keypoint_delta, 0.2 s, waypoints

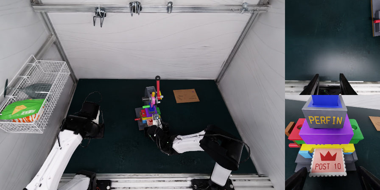R 80 816 441, -14 50 85, 98 -3 18, 93. L -219 697 333, 0 94 34, 100 0 2, 40. Camera 877, 1 77 64, 100 -1 0

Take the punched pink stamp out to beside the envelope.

R497499500488495495496501502 L500500499501500501501500502
